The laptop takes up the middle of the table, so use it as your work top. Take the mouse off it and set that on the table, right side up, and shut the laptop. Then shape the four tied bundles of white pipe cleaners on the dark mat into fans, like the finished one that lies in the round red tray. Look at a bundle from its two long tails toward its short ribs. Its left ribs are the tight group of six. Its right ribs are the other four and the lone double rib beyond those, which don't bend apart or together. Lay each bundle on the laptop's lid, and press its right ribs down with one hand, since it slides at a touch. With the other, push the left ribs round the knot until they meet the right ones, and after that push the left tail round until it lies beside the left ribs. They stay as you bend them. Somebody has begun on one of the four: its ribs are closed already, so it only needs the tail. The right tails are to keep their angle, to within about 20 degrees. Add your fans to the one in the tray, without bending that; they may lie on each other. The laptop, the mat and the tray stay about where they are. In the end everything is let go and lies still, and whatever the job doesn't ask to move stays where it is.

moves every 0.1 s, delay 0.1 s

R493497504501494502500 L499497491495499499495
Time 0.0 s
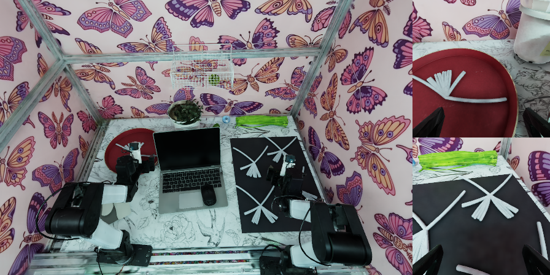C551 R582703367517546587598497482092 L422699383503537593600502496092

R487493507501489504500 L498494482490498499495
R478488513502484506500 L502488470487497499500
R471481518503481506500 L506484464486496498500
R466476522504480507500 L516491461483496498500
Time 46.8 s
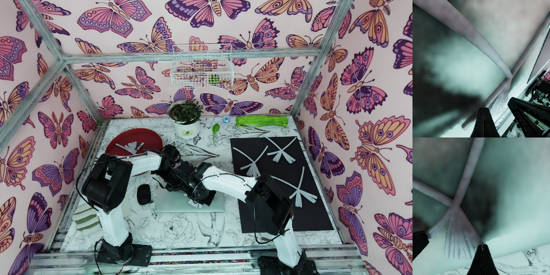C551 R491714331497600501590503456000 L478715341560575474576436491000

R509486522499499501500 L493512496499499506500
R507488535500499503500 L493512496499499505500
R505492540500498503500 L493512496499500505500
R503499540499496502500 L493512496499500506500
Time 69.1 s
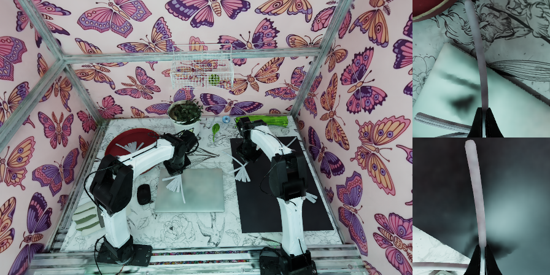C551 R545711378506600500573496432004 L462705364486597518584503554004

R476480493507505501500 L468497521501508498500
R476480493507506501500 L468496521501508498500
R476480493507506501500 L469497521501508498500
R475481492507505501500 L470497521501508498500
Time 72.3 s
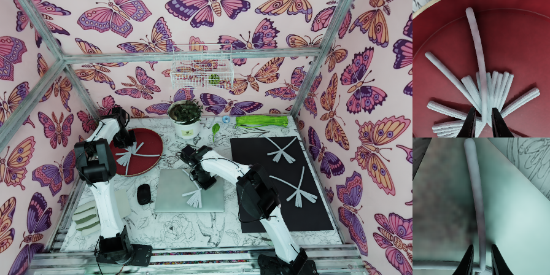C551 R495717351504600503564499423019 L395713404490598520593502536019

R501498504 L502512502
R501498504 L502511501
R501478504 L502488500
R501459503 L501464500
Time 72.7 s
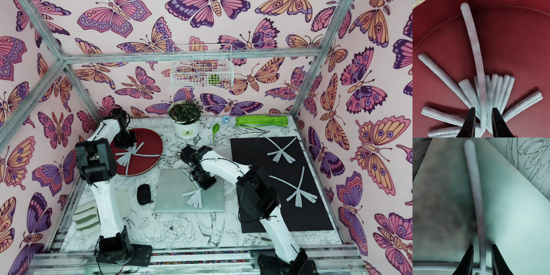C551 R495716351505600503563499423019 L395716405491598519593502536019

R501460504501498501495 L508461495499503497495
R504472502500495501495 L515468489499505495495
R509485499498493500493 L527482475495507493493
R508486502499491501494 L535482468495508491494
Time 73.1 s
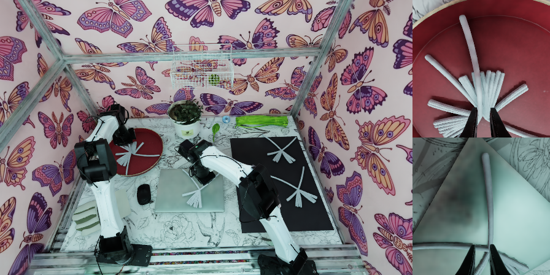C551 R493709353504600506564502423015 L396711404494598518594499534014

R506486505499490503495 L539476469498508491495
R505485508500489504495 L544471472500509491495
R504485508500489505495 L545471474501509491495
R501485508500488506495 L544475474501509490500
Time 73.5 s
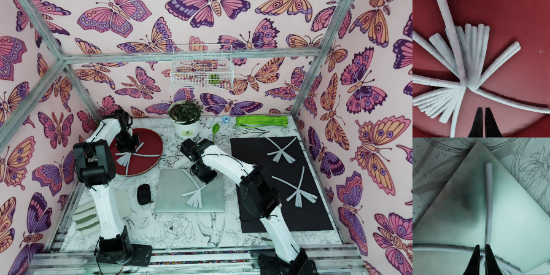C551 R496709355504600505570500428002 L406711394504599510596493528001

R499486509500488506500 L543479472500509490500
R497486510501488507500 L542480472500508490500
R496487511501488507500 L543479473500508490500
R496489511501488508506 L543479474500508490500
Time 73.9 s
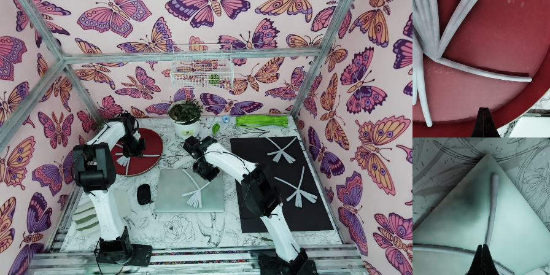C551 R497709357503600504576501435000 L418710384514599505597485520000

R496490511501489508500 L543480474500508490500
R496492511501489508500 L542481472500508489500
R496493511501488507500 L542482471500508489500
R496495510501488507500 L543483472500508489500
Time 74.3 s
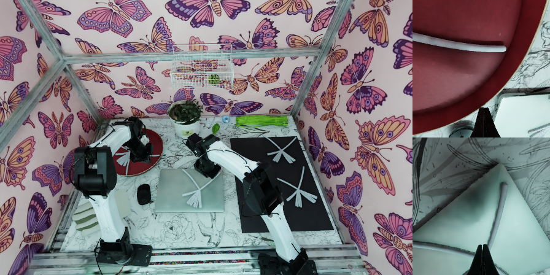C551 R498708359499600504581503442000 L430709376523597500596477514000

R495496509501488507500 L543483473500508489500
R495497509500488507500 L543484473500508489500
R496498507500488507500 L543485472499507488500
R496499506500488507500 L542485472499506488500
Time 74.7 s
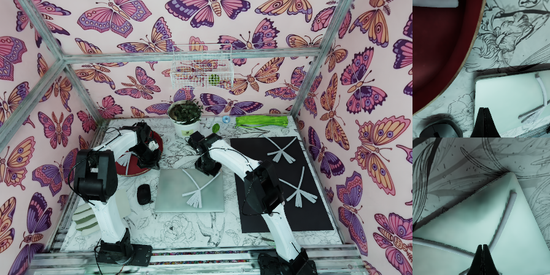C551 R498708361496600504586506449000 L442709367531595494595469506000

R496499505500491506500 L542485472499506488500
R496499502499493505500 L543486472499506488500
R497499501499495504500 L543486472499506488500
R497499500499497503500 L543487472499506488500
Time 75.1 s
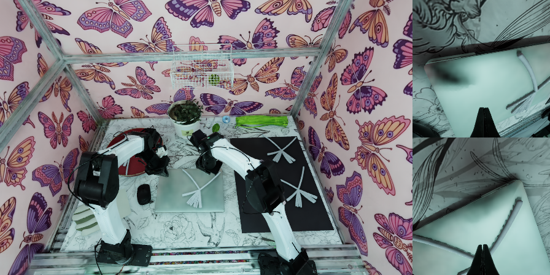C551 R498708363493600504589508455000 L453709358539591487592461500000

R497499500499497503500 L541487472498505488500
R497499500499498503500 L538487475498504488500
R498499501499498503500 L531486481499503490500
R498499501 L526486485500502491500
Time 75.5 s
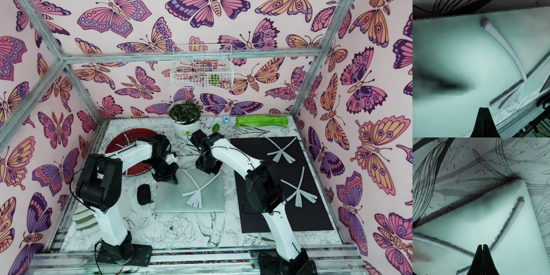C551 R497708363491600503589509456000 L464711349545587480588453495000

R498499501 L523485487500502491500
L521485487500502492500
L519485488500502492500
L515486490500501494500
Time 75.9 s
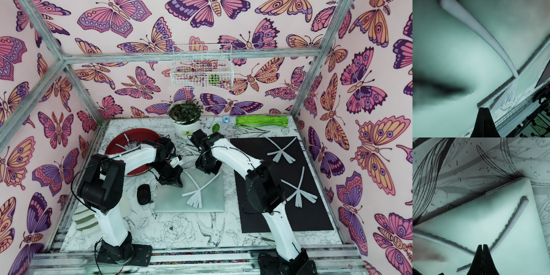C551 R496708362490599502590510457000 L470711346549584478585448493000

L513485491500502494500
L513485492500502493500
L513486491499503493500
L514487490499503493500
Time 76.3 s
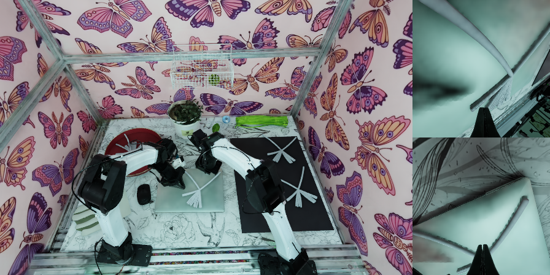C551 R496708362490599502590510457000 L472711344551582476584446493000

L513488489499504493500
L511489490499503494500
L508490492499502495500
L507490493499502496500
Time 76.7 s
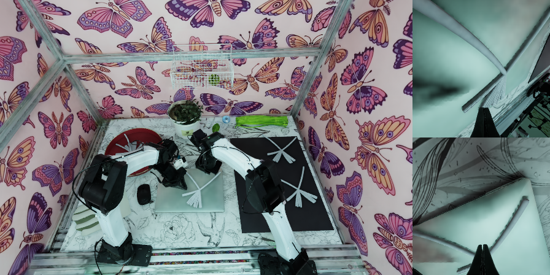C551 R496708362490599502590510457000 L474710343554580475581443492000

L506490494500502497500
L506490494500502497500
L505490494500502497500
L504491495
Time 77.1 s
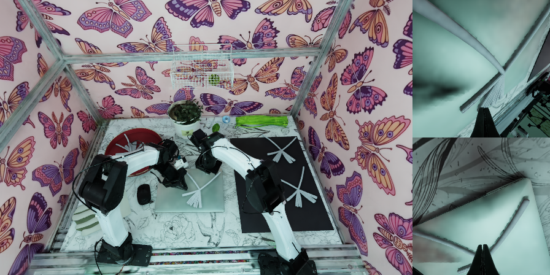C551 R496708363490599503590511457000 L475710343555580474581442491000

L502492496
L501493497
L500495498
L500498499
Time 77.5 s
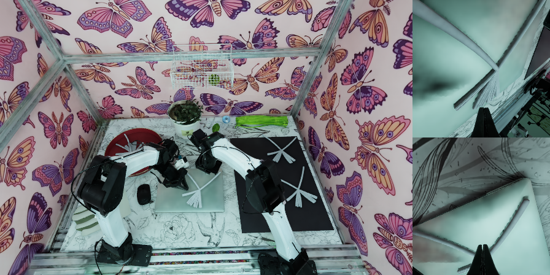C551 R496708363490599503590511457000 L476708342556578474579440490000

hold
hold
hold
R501502499 L500511497500498501500
R500505498501499500500 L500521493500497501500
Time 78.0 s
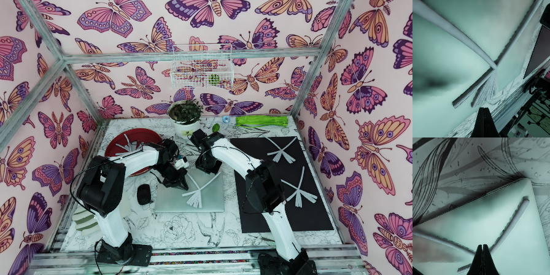C551 R496708363490599503590511457000 L476708341556578473579440490000

R500507497 L501525494500497501500
R501510495 L502521502501497500500
R502512496 L504518510503497499500
R502513497 L503520510502497499500
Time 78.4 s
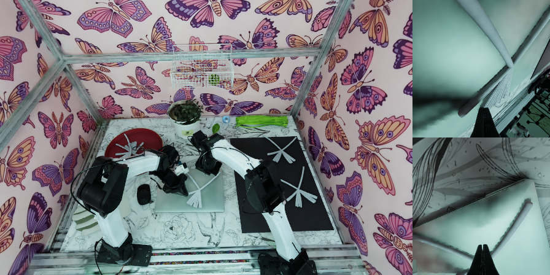C551 R496711362490599503590510457000 L476713338556578473580440491000

R501514499 L501520506
R501514499 L500518504
R502510499 L499516504
R504508498500499499500 L497516503499498503500
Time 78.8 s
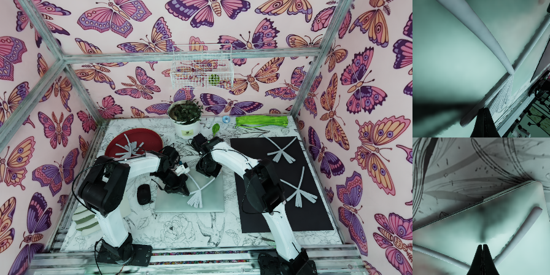C551 R496715362489599503590511457000 L477715338558577474578438491000

R509505494 L497515503498498504500
R513503492499499498500 L496515502498498504500
R519502484499499496500 L496515502498498504500
R524501478498498495500 L496515502498498504500
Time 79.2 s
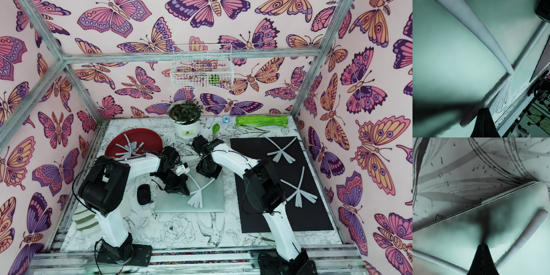C551 R497717362489599504590512458000 L477715339559577474577437491000

R528501470497498493500 L495515502499498504500
R527501467496498493500 L494514502499499505500
R522501464496499493500 L493514502500499506500
R519501462496499493500 L493514502500499506500
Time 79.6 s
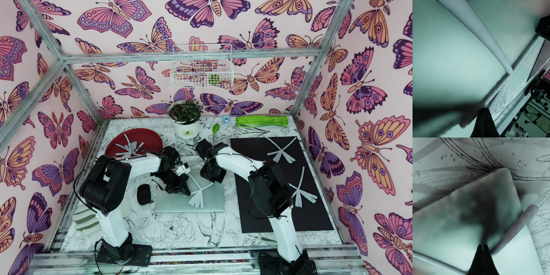C551 R503717356492600503590509458000 L478715338561575474576436492000

R512501459496499493500 L492514502500499506500
R507501457497499494500 L492514502500499506500
R501501457497500495500 L492514502500499506500
R498501457497500497500 L492514502500499506500
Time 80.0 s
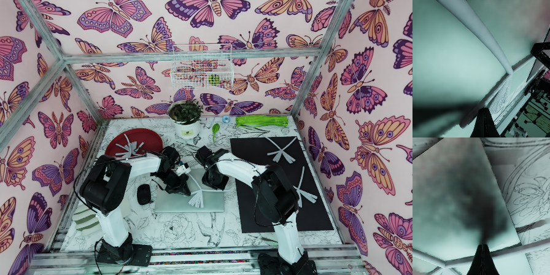C551 R505717347496600502591504459000 L478715338561575474576435492000

R492501460497501498500 L492514502500499506500
R489501462497501498500 L492514502500499506500
R484501466497501499500 L492514502500499506500
R481502468497501499500 L493514502500499506500
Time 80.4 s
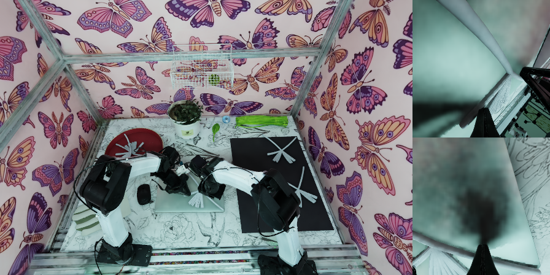C551 R501717338498600501591502460000 L478715338561575474576435492000

R485502474497502499500 L493514502500499506500
R488502481497502499500 L492514502500499506500
R495501488497502499500 L492514502500499506500
R499499491497502499500 L492514502500499506500
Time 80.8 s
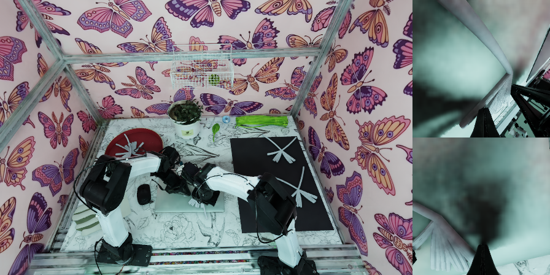C551 R495717332498600501591502459000 L478715338561575474576435492000

R506494494 L492514502500499506500
R512489497 L492514502500499506500
R512489497 L492514502500499506500
R512483498 L493514502500499506500
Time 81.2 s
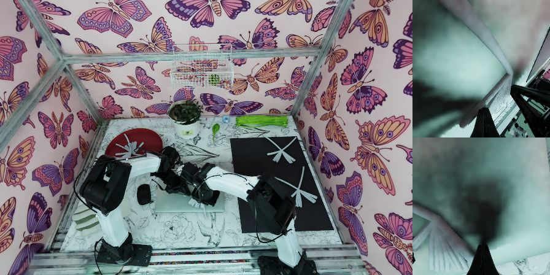C551 R496717332499600500591501458000 L478715338561575474576435492000

R511477498 L492514502500499506500
R509473498 L492514502500499506500
R507472498 L492514502500499506500
R506474497500498502500 L493514502500499506500
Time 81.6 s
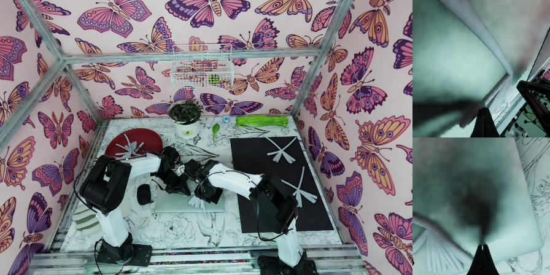C551 R499714333500600499590499456000 L478715338561575474576435492000

R507477496 L492514502500499506500
R507478495 L492514502500499506500
R506478496 L492514502500499506500
R506477497 L493514502500499506500
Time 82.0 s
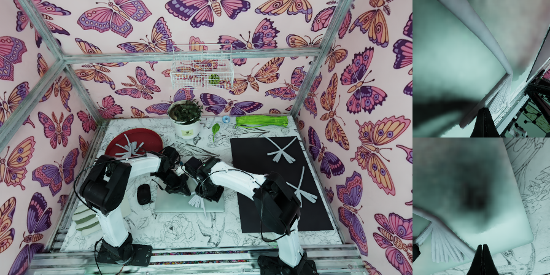C551 R500711333500600499590499457000 L478715338561575474576435492000

R505480496 L492514502500499506500
R504483495 L492514502500499506500
R503485495 L492514502500499506500
R503486495 L492514502500499506500
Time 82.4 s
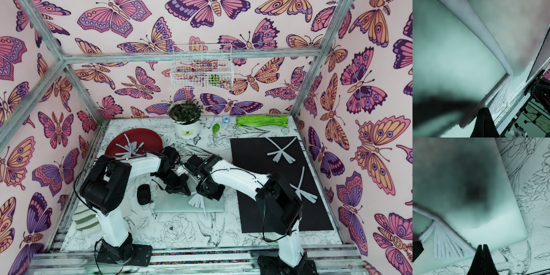C551 R501709334500600499590499457000 L478715338561575474576435492000

R502486495 L492514502500499506500
R501488496 L492514502500499506500
R501493497 L493514502500499506500
R501499498 L493514502500499506500
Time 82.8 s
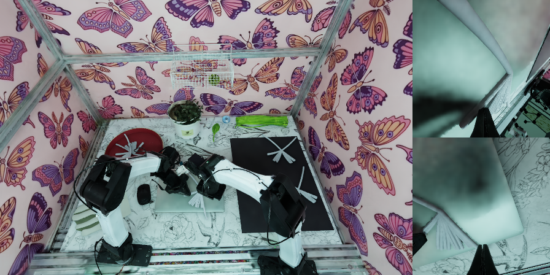C551 R501706333499600499591501458000 L478715338561575474576435492000

L492514502500499506500
L492514502500499506500
L492514502500499506500
L492514502500499507500
L492514502500499507500
L492514502500499506500
L492514502500499506500
L492514502500499506500
L492514502500499507500
R514500503501500499525 L492504502500499506500
R527499506501500499525 L492494502500499506500
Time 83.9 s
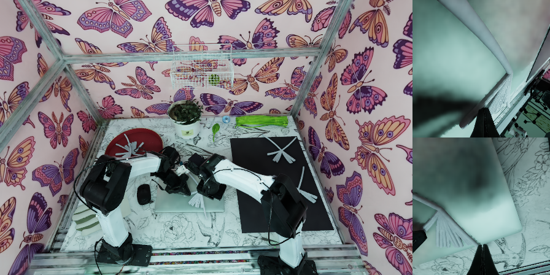C551 R501706333498600499591501458005 L478715338561575474576435493000

R539498507501501499518 L492479503501499506500
R542494510 L493465503501499506500
R528494508503499501500 L494465503502499504500
R527496508504498501500 L498470504503496505525
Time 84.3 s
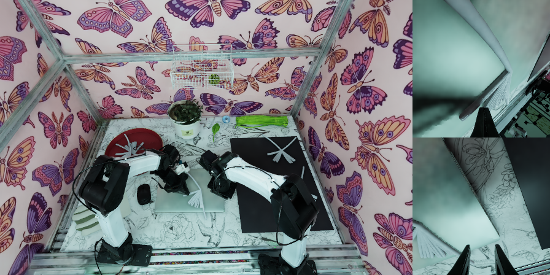C551 R514705335500600498589499455027 L477712339557577473579439493000

R531498508503497500500 L499480503503492507525
R539499509503498499500 L501485504504490510518
R544497512503499499500 L503485507505488511500
R543497511504498499500 L504485510506487511500
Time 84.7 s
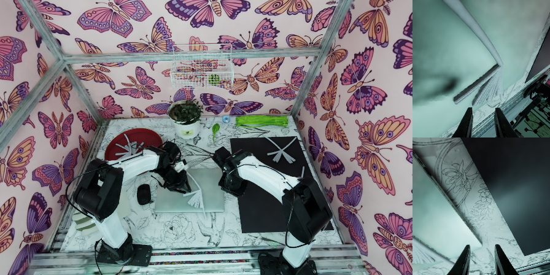C551 R524704337499600498589500454027 L477708339553582477584445497026

R543498511504497499500 L504485513507486511500
R543499510504497498500 L505484516508485510500
R543499511504497498500 L505483518509485510500
R543500511504497498500 L506482519509485509500
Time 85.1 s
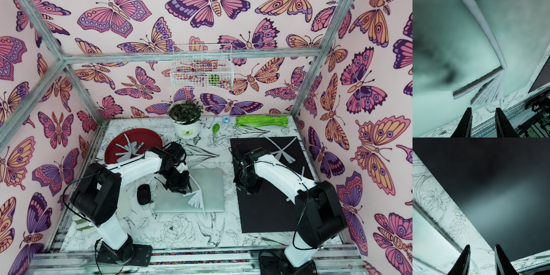C551 R539704339499600499588500453027 L477708338543589483590457505027

R543500511503496498500 L506482519509485509500
R543501511503496498500 L506483519509485509500
R543501511503496498500 L506483518509485510500
R543501510503496497500 L505484517509485510500
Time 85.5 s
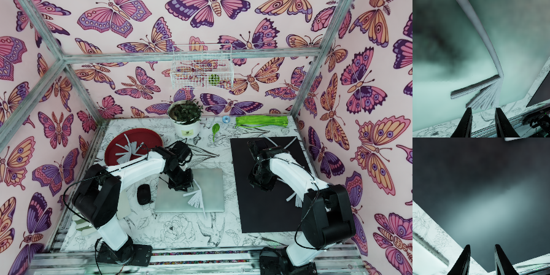C551 R553704343499600501587501451027 L479707341535593492593467514027

R543501510503496497500 L504486516508485511500
R543501511504496497500 L503490515507485511500
R544502511503496498500 L502493515506485512500
R544503511503496497500 L502496515506485512500
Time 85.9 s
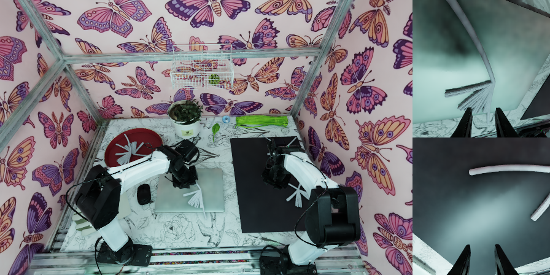C551 R568704345500600502587501450027 L482704344526597501594474522027

R543504512503496498500 L501497514506485513500
R542505514503496498500 L501496514506485513500
R543506516502496498500 L500496514506485512500
R543505518502496498500 L500497513507485512500
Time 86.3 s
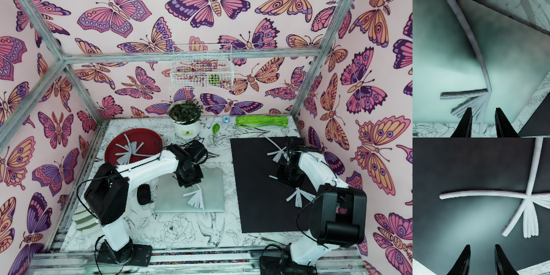C551 R582704347501600503586501450027 L484705347515599508593484532027

R540505518503496498500 L498497512506485512500
R529504515503496498500 L498496510505488510500
R524504513502497498500 L497495510505489509500
R521504513502497499500 L496495508505491508500
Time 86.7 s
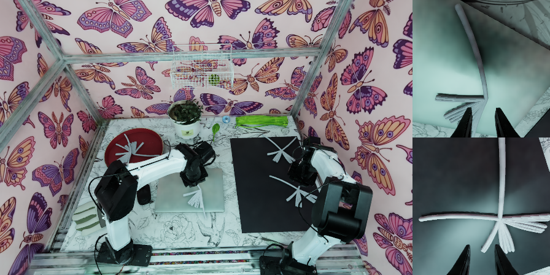C551 R594705349502600504586500450027 L486706349504599512590491542027

R521504513502498499500 L496495507505492507500
R519504511 L497496506504493507500
R516504510 L497495507504494506500
R513504510 L498495507504494506500
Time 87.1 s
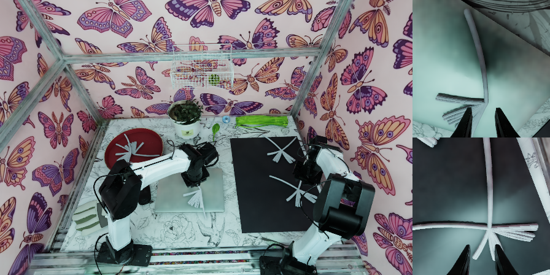C551 R600706351503600505587500450027 L486706349498599514588495547027

R511504510 L497494506504494506500
R510504510 L497494506504494507500
R510504510 L497494506504494507500
R511504510502499499500 L497495506504494507500
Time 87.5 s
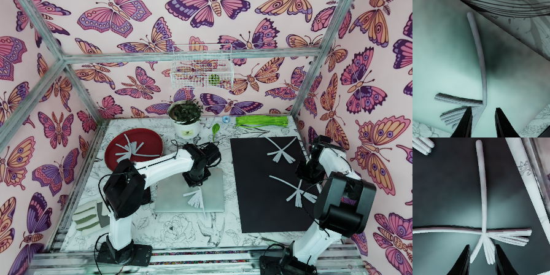C551 R603706351503600505587500451027 L486706350494599515586498551027

R508503509 L496495505504495506500
R505503509 L496494504503496504500
R504503509 L496494504503497503500
R504503509 L496494504503498503500
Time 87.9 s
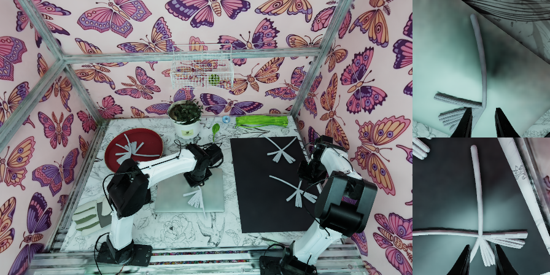C551 R605707352503600505587500451027 L486707350490598515584500554027

R503503508 L497493505503499503500
R503503508 L497494504503499502500
R502502507 L498496502
R502501505 L498499500
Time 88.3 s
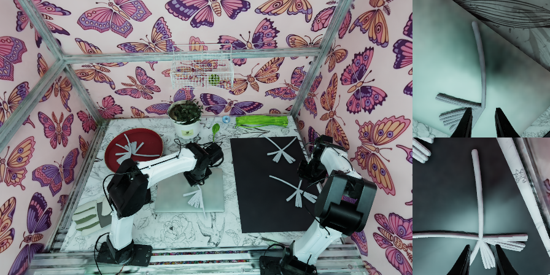C551 R605707353503600506588500452027 L485705351488598518583500555027

R501500503
hold
hold
hold
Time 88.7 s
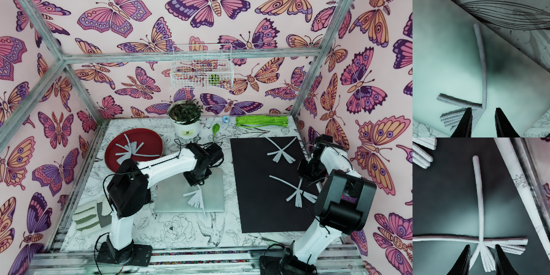C551 R606707354504600507588500452027 L485705351487597518583501556027

R498514499500501500500 L501515500
R497528499500502500500 L502530501
R496529498 L501530501
R497531496499502501500 L502532502
R498528499 L504529503
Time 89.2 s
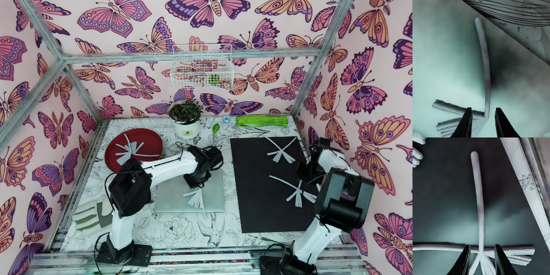C551 R606713354504600507588500452027 L484711351486598517583502556027

R498523499 L504524503
R498520498 L503521502
R498512498500502500495 L502514502500501499495
R498507498499502500495 L502509501500501499495
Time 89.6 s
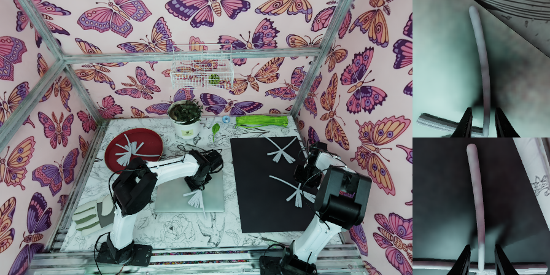C551 R606719355504600508588500452026 L485717351487597518583501556026

R497506496499502501493 L501509501499501500493
R496506495498502501493 L501509500499501500493
R496506495498502501493 L501509500499501499493
R496506494498502501493 L502509501499501499493
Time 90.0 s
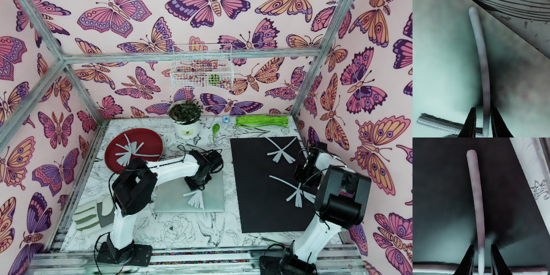C551 R606719355505600509587500451017 L485717351486597518583501556016

R496506494498502501494 L501509500499501499493
R496506494498501501495 L501509499499501500495
R496506494498500501495 L501509499499501499495
R496506494498500501495 L501509499499500499495
